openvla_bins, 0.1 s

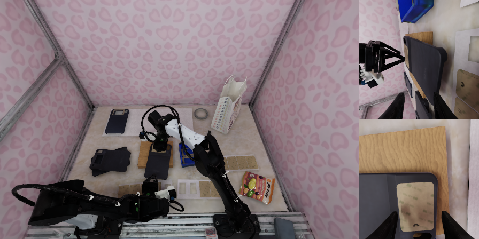R -113 144 939, -24 56 79, 9 -80 59, 59. L -121 289 813, 10 -44 89, -1 90 44, 41. Camera 890, 0 -64 -77

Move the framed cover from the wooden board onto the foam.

128 128 128 128 128 128 158 128 128 128 128 128 128 114
